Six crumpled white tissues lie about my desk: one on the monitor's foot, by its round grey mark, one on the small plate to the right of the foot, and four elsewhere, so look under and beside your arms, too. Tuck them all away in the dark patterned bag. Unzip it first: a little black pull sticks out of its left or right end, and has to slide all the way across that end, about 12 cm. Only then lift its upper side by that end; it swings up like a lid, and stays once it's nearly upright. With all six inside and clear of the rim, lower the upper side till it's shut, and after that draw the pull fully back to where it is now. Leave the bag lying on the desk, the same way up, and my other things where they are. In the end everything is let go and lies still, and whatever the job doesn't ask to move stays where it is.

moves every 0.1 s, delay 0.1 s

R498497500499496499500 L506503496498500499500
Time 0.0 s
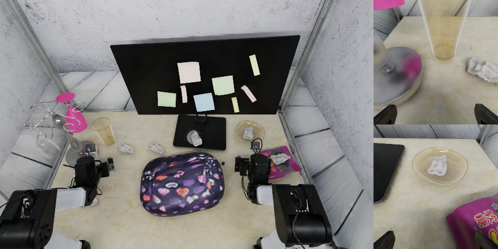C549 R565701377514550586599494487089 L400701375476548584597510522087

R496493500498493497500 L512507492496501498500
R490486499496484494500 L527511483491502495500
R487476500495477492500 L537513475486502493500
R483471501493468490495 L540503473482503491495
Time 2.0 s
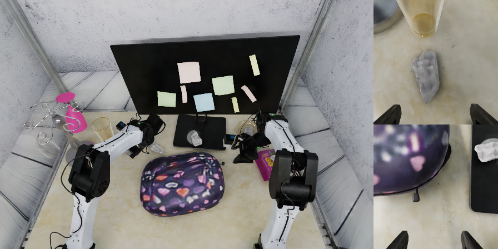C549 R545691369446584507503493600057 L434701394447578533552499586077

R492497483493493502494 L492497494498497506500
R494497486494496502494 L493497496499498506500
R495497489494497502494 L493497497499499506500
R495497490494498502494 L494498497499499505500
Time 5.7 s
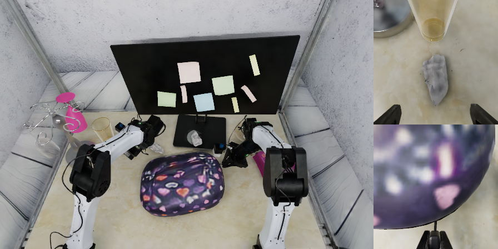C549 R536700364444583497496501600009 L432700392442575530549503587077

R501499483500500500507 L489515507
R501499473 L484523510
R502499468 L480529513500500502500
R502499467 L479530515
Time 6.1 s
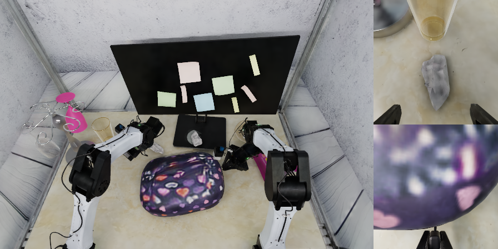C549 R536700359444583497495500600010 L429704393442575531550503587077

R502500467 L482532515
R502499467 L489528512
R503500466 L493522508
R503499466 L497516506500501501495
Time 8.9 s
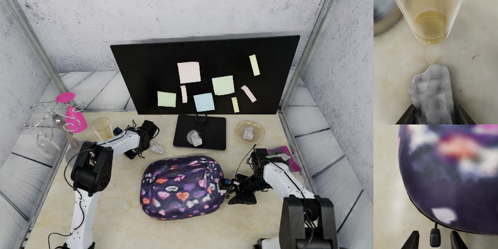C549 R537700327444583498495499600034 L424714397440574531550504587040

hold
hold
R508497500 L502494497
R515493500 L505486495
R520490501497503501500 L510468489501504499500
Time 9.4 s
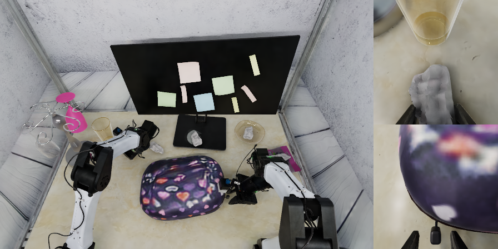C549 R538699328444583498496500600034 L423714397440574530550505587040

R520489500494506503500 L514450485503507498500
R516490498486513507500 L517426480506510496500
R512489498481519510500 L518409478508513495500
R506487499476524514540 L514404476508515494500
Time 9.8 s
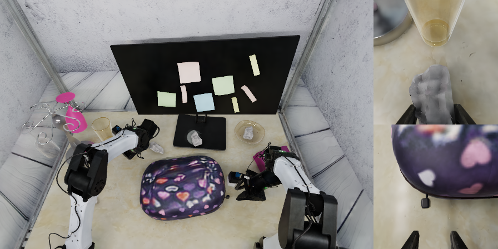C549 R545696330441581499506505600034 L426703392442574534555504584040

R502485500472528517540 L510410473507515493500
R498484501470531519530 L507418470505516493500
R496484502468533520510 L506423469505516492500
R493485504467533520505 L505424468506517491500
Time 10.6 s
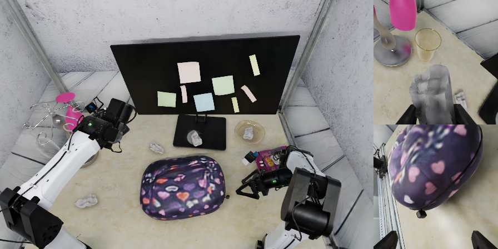C549 R547689336419559503545558568082 L427653378461571559573484567040

R487497516463532522500 L481419472512515486500
R485499515464529522500 L470433475510513486500
R484499515465526522500 L465444480509512486500
R481501514470521521500 L468458486508511487500
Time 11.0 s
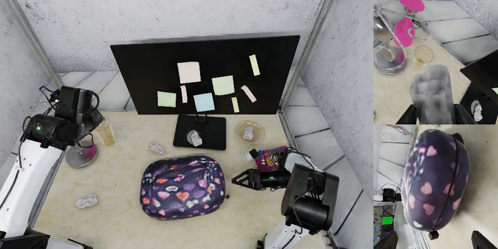C549 R543687342411543513545586524082 L415626370476567571575466557040

R479502511474517519500 L476467490507512489500
R478502507482511514500 L491475493507513491500
R479500506488507510500 L498476495507512492500
R486497505495504505500 L508480497507511494500
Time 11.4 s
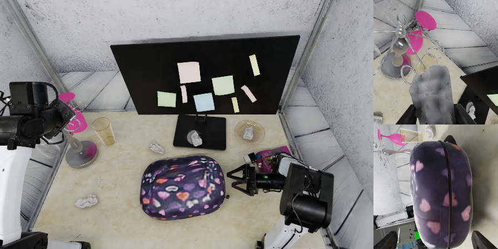C549 R539688345407533517533594496082 L402620367481567572572459556040

R492495504499503503500 L511481498507509496500
R496496502 L512484500507507497500
R496498499 L510484500507506497500
R496498498 L509484500507505497500
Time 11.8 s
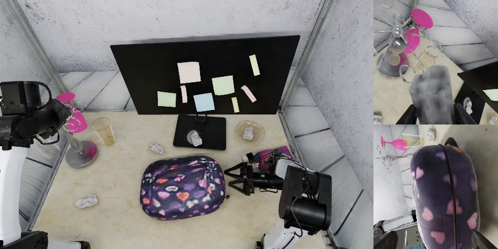C549 R537688347407530519529595490082 L402619366487567573573457553040

R496497498 L509484500507505497500
R497497498 L507484499507504498500
R498499499 L504485499506502499500
L502486499505501500500
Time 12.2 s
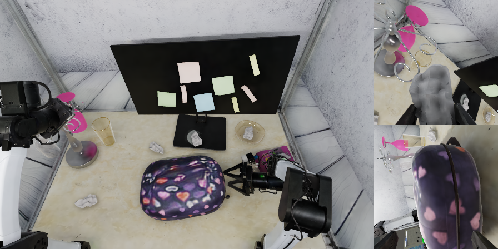C549 R536688347407530520528595490082 L403618367491567574574455550040

L501491500504500500500
L500498501
L500503501
L500506501
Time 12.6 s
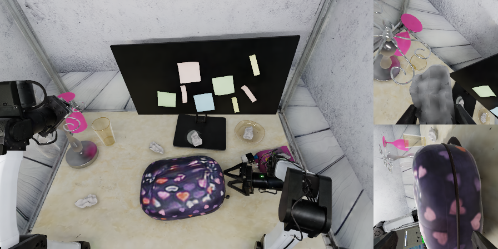C549 R536688347407529520528596491082 L404613366492561578574451546040

L500507502
L500506501
L500505501
L500504501
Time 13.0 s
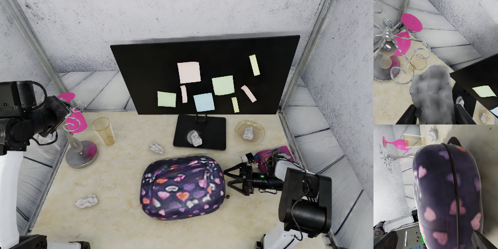C549 R536688347407529520528596491082 L404614366492562578574451546040

L500502501
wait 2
R496499499
R492497498
R490496499
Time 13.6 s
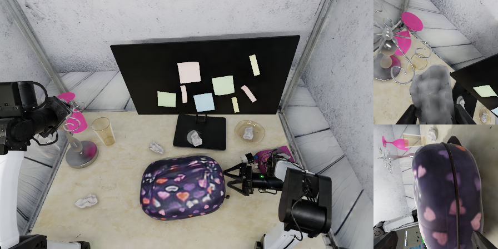C549 R536688346406529520528595491082 L404615366492562578574452547040

R490494502
R493493505
R494492505
R494491504
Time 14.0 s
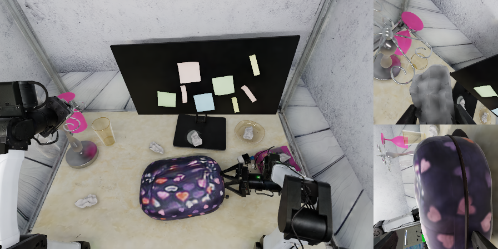C549 R532687345406530519529595491082 L404615367492563577574452547040

R494490503
R493490503
R492490503
R489490503
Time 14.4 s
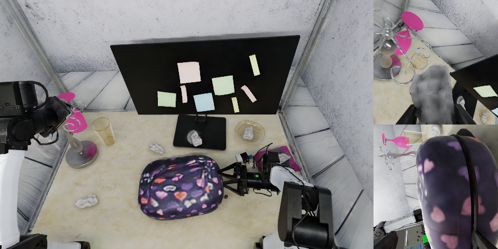C549 R530685345406530519528595490082 L404615367492563577574452547040

R489490504
R489490505
R489491506
R491490507
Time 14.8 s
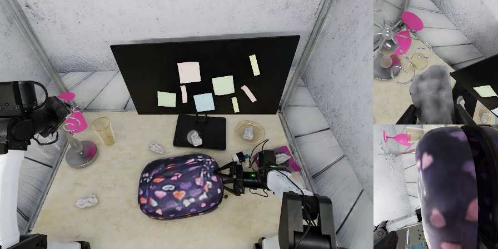C549 R525682344406529517527596490082 L404615366492563577574452547040

R493488507502502498500
R493484508502503498500
R491482508502503498500
R485470508503503498500
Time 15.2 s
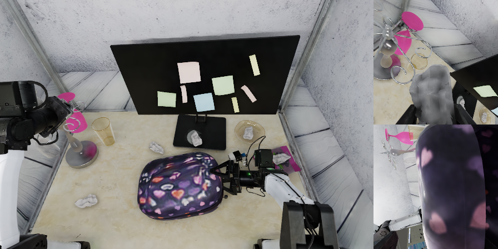C549 R522678344405528516527596489082 L404615366492563577574452547040

R481461508502503498500
R478450509502503498500
R478441513503504498500
R476438514503505498500
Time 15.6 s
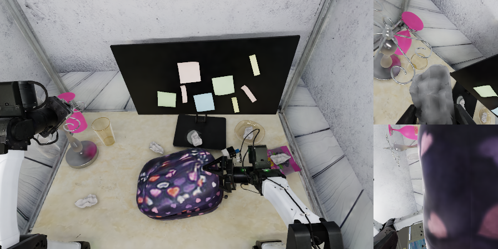C549 R514668342405529514527596490082 L404615366492563577574452547040

R475440513502506498500
R472444512501507498500
R470445512500507499500
R467446512501508499500
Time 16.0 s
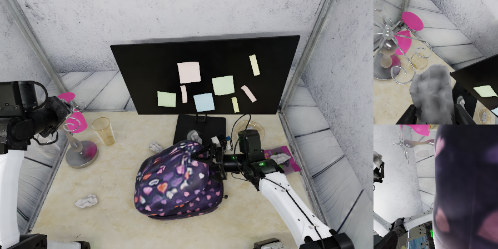C549 R506653342405529512528596492082 L404615366492563577574452547040

R465447512501508499500
R462452514500508499500
R460456516500509499500
R457460516500509500500
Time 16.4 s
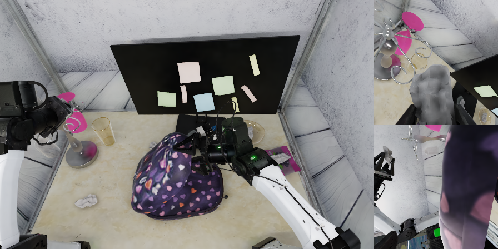C549 R491636341405530510530595493082 L404615366492563577574452547040

R455461515501509500500
R452464515501509501500
R450466515502509501500
R448469515502509502500
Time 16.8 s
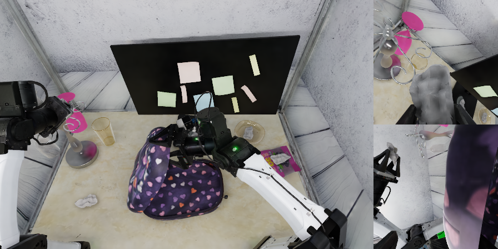C549 R475627340406532510532595492082 L404615366492563577574452547040

R446471515502509502500
R445475515502509502500
R444478515503509502500
R450483514503509503500
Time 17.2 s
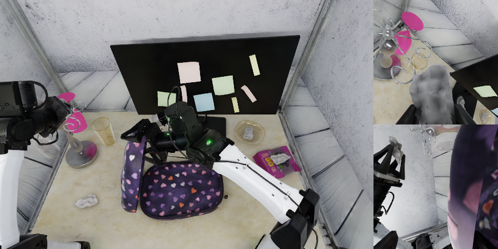C549 R456621340406534510533594492082 L404615366492563577574452547040

R455486514502509503500
R468488515502509503500
R477487516503508504500
R489487515503508504500
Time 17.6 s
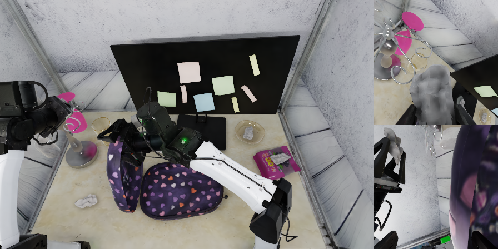C549 R442620339407535510534594491082 L404615366492563577574452547040

R495487515503507504500
R497486514503507504500
R496486514503506504500
R496487513503506504500
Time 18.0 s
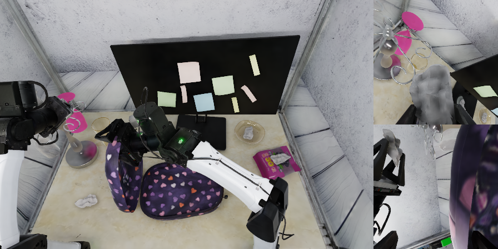C549 R441621340407535512534594490082 L404615366492563577574452547040

R496487513504506504500
R497488511503505504500
R497489508503503504500
R498492505502502503500
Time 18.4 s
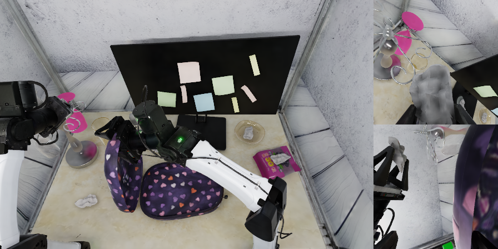C549 R440619342407534516533594490082 L404615366492563577574452547040

R499494503502501503500
R500496501
R500497500
hold
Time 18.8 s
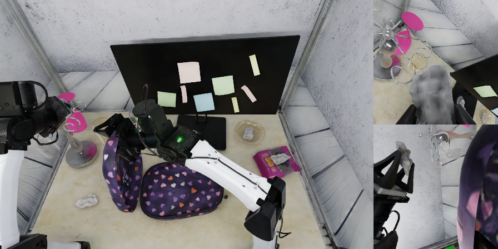C549 R440617343407531518530595491082 L404615366492563577574452547040

hold
R501501499
R501502499
R501502499
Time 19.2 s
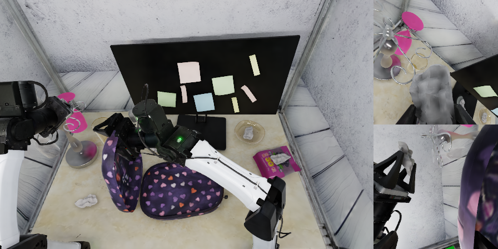C549 R440617343407531518529595492082 L404615366492563577574452547040

R501502499
R502502499
R502502499
R502502499
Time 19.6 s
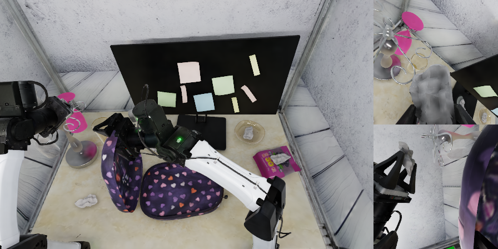C549 R440617344406530518529595492082 L404615366492563577574452547040

R502501499
R502501499
R502500499
R502500498
R510501498
R518502499
R535503500499501498500 L508498499500502501500
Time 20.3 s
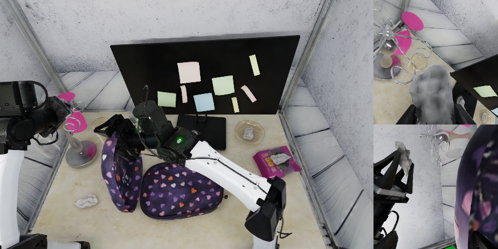C549 R440619343407532518530595491082 L404615366492563577574452547040

R549501504500502498500 L516496497501503503500
R562509510498506493500 L533492494504507506500
R567519512496509488500 L547489491506509508500
R569530513494511483500 L560485488508511510500
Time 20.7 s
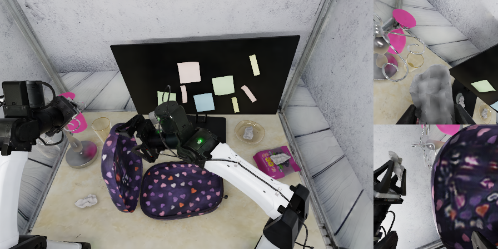C549 R457621345409536522533593486082 L412614366494562579579454541040

R570540513491513479500 L565481487511510511500
R572546514490514477500 L567484489510509513500
R573548514490515476500 L565486491510507514500
R576548513490515476500 L564494493508505515500
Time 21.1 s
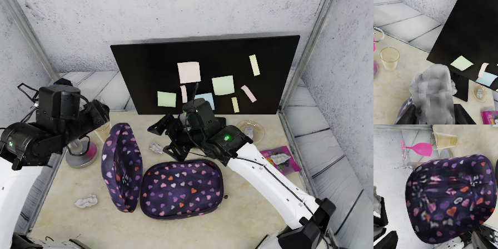C549 R479629351420552531545585473082 L438610360505555584590462520040

R577547513489515476500 L564504495505504516500
R577546512489515476500 L561521495501503516500
R577546511489514476500 L557534495498502517500
R577546509488514476500 L549549493496501516500
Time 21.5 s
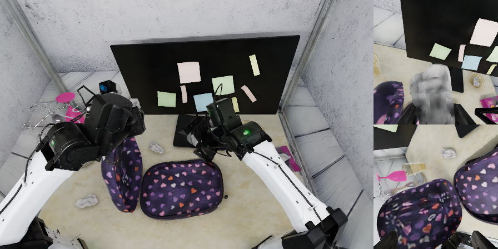C549 R502641357439570538554572456082 L464612357508552585597475506040

R579545508488514476500 L545558492495500516500
R578543508488513476500 L539568491494500514500
R578545508487513476500 L537572492495500512500
R578546509486513476500 L534576493496500510500
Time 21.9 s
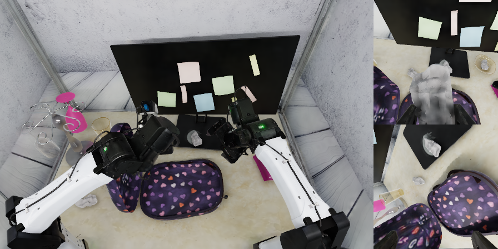C549 R527652362462583540557556439082 L480630353503559581600492502040

R578549510484513476500 L534575493497501508500
R579549510484513476500 L535574494497501506500
R579547509484513476500 L537573495498502506500
R579545508484513477500 L537574495498503505500
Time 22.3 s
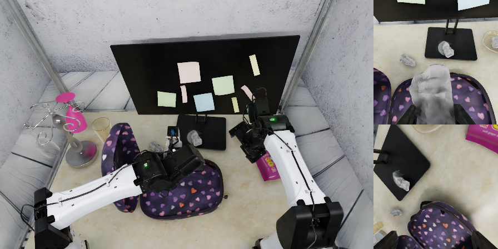C549 R551664367486593535554537424082 L491655349500564577600503498040

R580544508484513477500 L536576495498504505500
R577542508484512478500 L534578496496505504500
R574538509486511479500 L534579497495506503500
R564530509489509481500 L530577501493508501500
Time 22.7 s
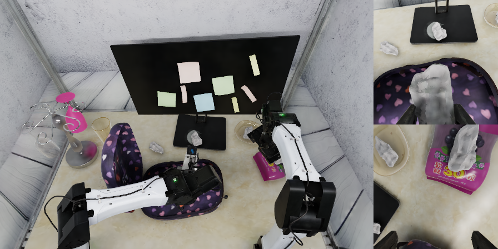C549 R574677370509597522546515413082 L502679347499567574599509493039

R556522509491508483500 L526576504490511500500
R543513508494505486500 L520565507490511499500
R533509507495504489500 L515556509490511498500
R521506503495502492500 L508542508493508498500
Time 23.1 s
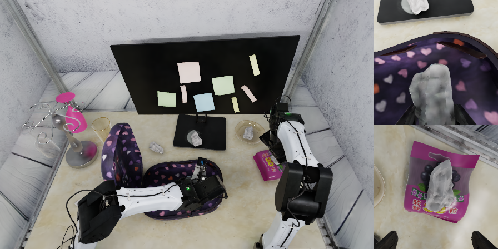C549 R588684372522597514540504408082 L509698347504572569598509484039

R514504502496501494500 L503534504495506499500
R510503501496500496500 L502524499497504500524
R508503500496500497500 L500519497498503501524
R508504500496500497500 L497516498498502502514
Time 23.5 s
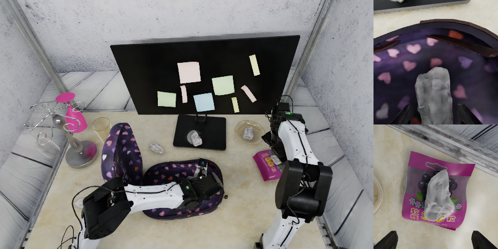C549 R591685373526596513539502408082 L512707350511575565598504479056

R507504500496500497500 L494516497498501504500
R506504498496500498500 L493516497498501504500
R504503497496500499500 L493516497498501505500
R502501497 L493516497498501505500
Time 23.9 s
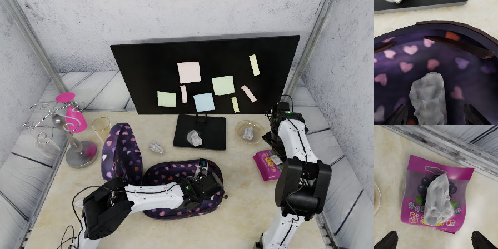C549 R593685374528595511539499408082 L513707350513575565597503478063

R500500498 L492516497498501505500
L493514497498501504500
L495509498498500503500
L498503499
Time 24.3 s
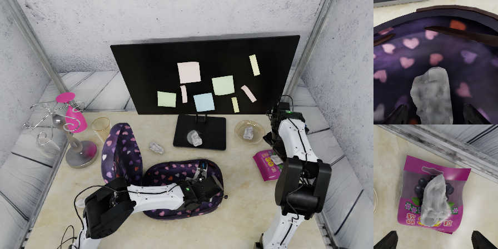C549 R594685373529595509539497408082 L511711349510576564597506477063

hold
hold
hold
L500498501
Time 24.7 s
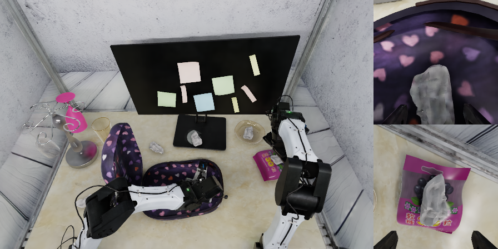C549 R594685373528595509539497408082 L511711349510577564597507477063

L500498501
L501498501
L501497501
L502497502
